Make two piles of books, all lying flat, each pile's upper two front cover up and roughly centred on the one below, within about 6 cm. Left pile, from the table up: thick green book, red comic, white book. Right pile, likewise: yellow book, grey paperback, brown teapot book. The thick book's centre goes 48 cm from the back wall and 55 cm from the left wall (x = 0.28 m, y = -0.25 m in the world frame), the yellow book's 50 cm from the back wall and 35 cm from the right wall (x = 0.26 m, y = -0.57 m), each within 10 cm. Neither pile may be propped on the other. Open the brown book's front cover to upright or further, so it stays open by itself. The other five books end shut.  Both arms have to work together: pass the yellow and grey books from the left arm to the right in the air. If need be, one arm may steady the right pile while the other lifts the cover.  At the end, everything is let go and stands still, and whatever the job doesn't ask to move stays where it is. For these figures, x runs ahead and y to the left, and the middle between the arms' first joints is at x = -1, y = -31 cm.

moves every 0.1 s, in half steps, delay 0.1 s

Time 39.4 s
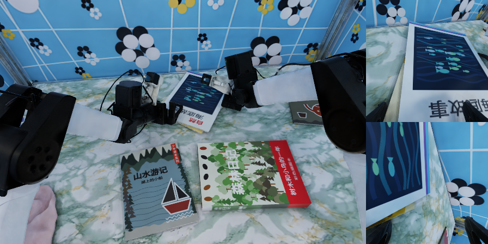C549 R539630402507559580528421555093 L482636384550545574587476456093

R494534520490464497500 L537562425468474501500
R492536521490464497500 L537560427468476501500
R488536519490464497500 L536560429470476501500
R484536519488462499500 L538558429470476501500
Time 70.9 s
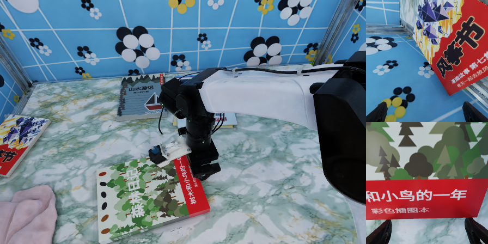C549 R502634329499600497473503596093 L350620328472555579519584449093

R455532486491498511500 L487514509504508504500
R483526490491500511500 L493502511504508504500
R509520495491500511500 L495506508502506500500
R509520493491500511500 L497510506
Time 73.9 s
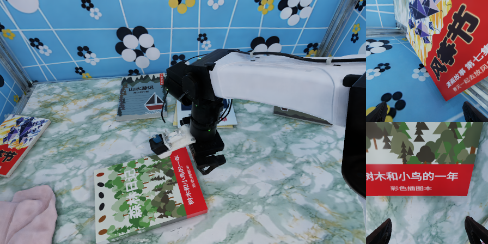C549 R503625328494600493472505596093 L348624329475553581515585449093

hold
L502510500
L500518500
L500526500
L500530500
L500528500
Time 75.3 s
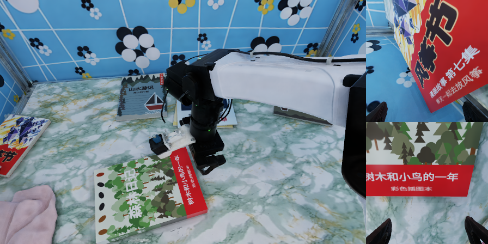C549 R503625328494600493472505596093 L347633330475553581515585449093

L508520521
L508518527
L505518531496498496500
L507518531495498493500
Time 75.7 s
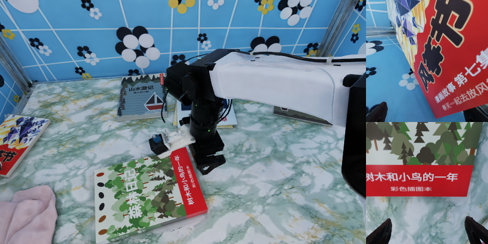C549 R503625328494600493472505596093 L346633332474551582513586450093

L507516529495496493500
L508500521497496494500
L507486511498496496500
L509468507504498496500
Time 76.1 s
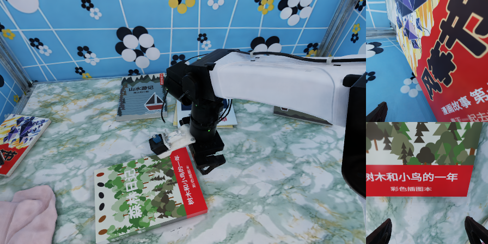C549 R503625328494600493472505596093 L346633336474552581514585449093

L511454507508500499500
L515438507512504501500
L515424509520506506500
L519416512525510508500
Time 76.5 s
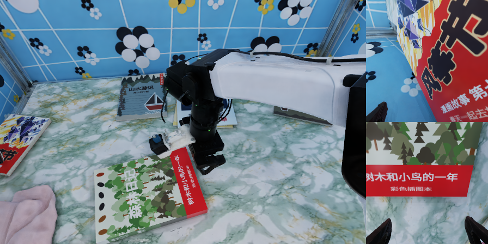C549 R503625328494600493472505596093 L347631335475553581515585449093

L523414512531514509500
L522424522527514508500
L518432528523512508500
L515440531519508510500
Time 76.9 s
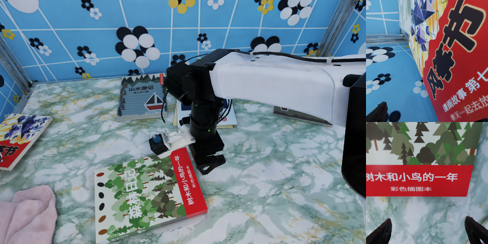C549 R503625328494600493472505596093 L350627336479548585513588454093

L515442533517508510500
L513444533517506510500
L515444537517508510500
L515444539517508510500
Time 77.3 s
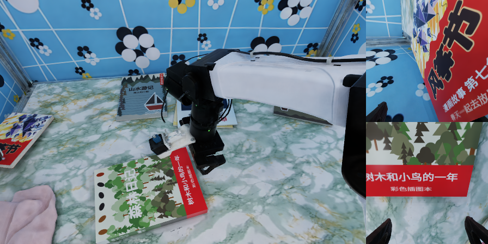C549 R503625328494600493472505596093 L351626337481547586513588455093

L509444535515506509500
L505446531515504509500
L504448526515504509500
L502452524513502509500
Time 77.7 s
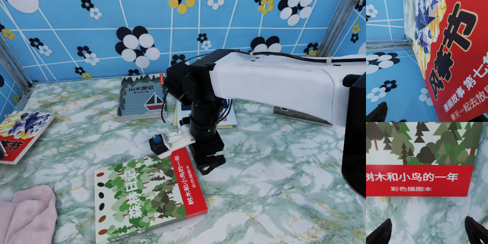C549 R503625328494600493472505596093 L352625339482546587512589456093

L502452522513502509500
L502452522513502509500
L502452522513502509500
L502452522513502509500
L502452522513502509500
L500454520513502509500
L497458514511502507500
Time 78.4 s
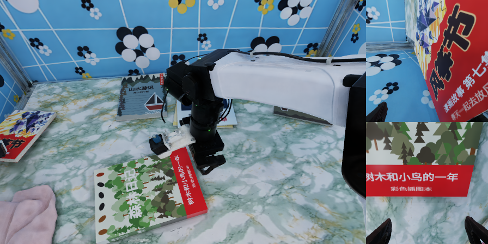C549 R503625328494600493472505596093 L353624341483544588511590457093

L493468507509500507500
L496480504506500505500
L498486502
L500488502
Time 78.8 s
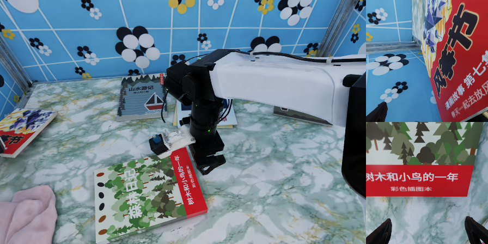C549 R503625328494600493472505596093 L352621342482541589509591460093

L500488502
L498488502
L498488502
L500488502
L500488502
L500488502
L498488502
L498488502
L500488502
L500490502
L500490502
L500490500
L512488521502504502500
L524488542504508500500
L535486561504512500500
L538494566502512500500
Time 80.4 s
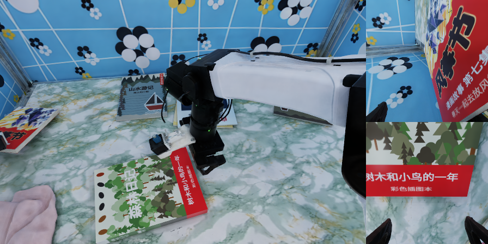C549 R503625328494600493472505596093 L356617348485538591505593463093

L535510561498510498500
L531526557496508496500
L529538555493506493500
L529538555493506493500
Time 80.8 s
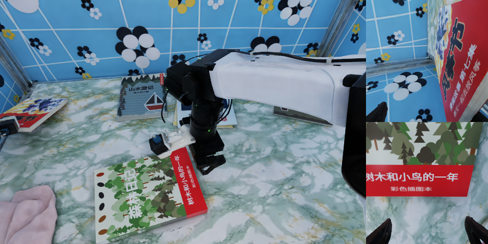C549 R503625328494600493472505596093 L362613357491534594501594466093

L531534557492506495500
L531532557492508495500
L531536557492508495500
L529538557492508495500
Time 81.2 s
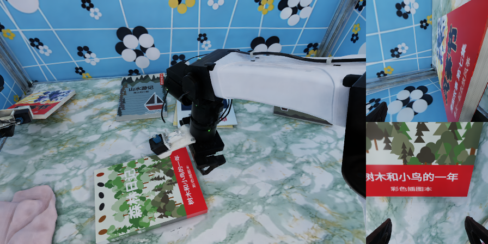C549 R503625328494600493472505596093 L368612368498533594499594467093

L531538557490508495500
L531538557490508495500
L533538557490508495500
L533540557490508495500
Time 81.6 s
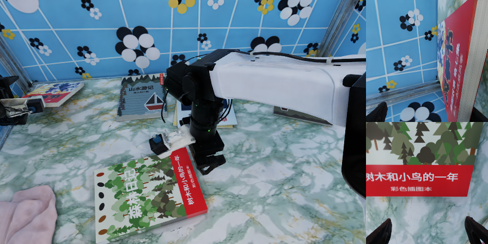C549 R503625328494600493472505596093 L374611378504532595496595468093

L522544546490504495500
L511546535488500497500
L502548526488498497500
L496546524488496497500
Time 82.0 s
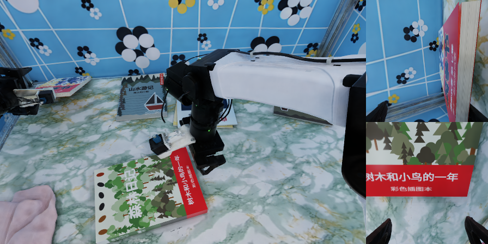C549 R503625328494600493472505596093 L379610387509531595495595469093

L494546526490494497500
L494546526488494497500
L494548524488494497500
L494548520488494497500
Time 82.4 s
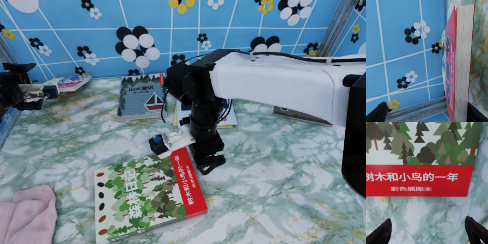C549 R503625328494600493472505596093 L380610391509531595495595470093

L496550518488496497500
L503554516488496497500
L502554518488496497500
L503554516488496497500
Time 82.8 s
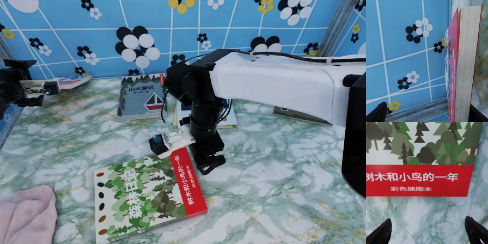C549 R503625328494600493472505596093 L379610394508531595495595470093

L501552514488496497500
L497550508488496497500
L498550504488496497500
L496550502490498499500
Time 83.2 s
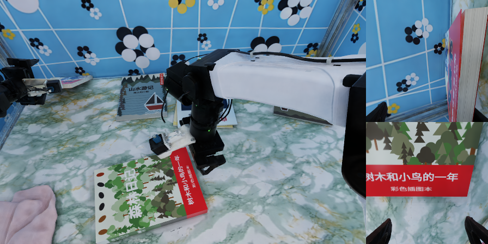C549 R503625328494600493472505596093 L380610396508532595496595469093

L496550502490498499500
L496550502490498499500
L496550502490498499500
L498550502490498499500
L498550502490498499500
L498546500492498499500
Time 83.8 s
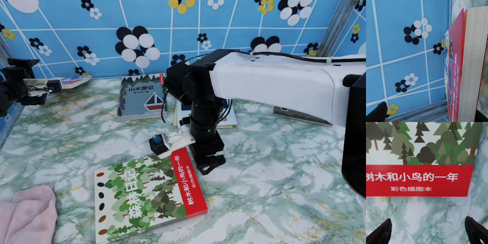C549 R503625328494600493472505596093 L380611397508532594497595468093

L496536500494498499500
L496530500494498499500
L498530500494498499500
L496530500494498499500
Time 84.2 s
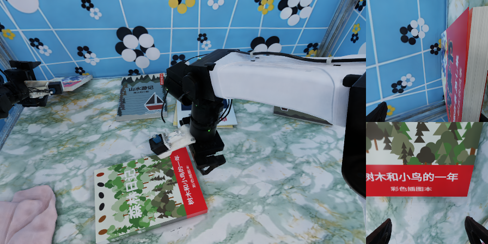C549 R503625328494600493472505596093 L380613397508533594497594467093

L498530500494498499500
L496530500494498499500
L498530500494498499500
L498530500494498499500
L496530500494498499500
L496530500494498499500
L498530500494498499500
L498530500494498499500
L498530500494498499500
L496530500494498499500
L498530500494498499500
L496528500494498499500
L496522500
L496520500
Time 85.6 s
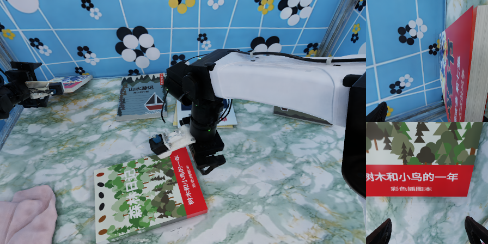C549 R503625328494600493472505596093 L380614397508534594497594466093

L496520500
R512500519507506515500 L496520500496498502460
R525498538511510529500 L496520500496498502460
R533490555518514542500 L498516500498498502460
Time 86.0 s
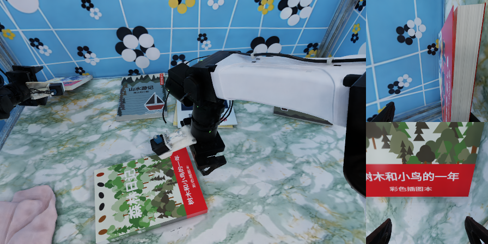C549 R505627328492599493474505596093 L380615397508535593497594465065

R522474572525512552500 L498506500500498502460
R507468577531510557500 L498504500500498502460
R499470574531508559500 L496502500500500502475
R501472574531508559500 L498492504505500507483
